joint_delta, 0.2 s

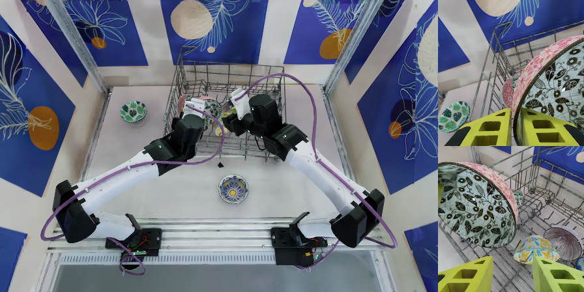R joints 37 75 74 -25 -2 -2, 336 -50 325, 69 56 -45, 64 -77 3, 30. L joints -51 79 69 -14 -49 0, 348 83 323, 96 2 -27, -6 -95 -30, 5. Camera -160 -20 960, 51 1 -86, -1 -100 -1

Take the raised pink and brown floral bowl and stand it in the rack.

R500501490504511500501 L500500505497503496495
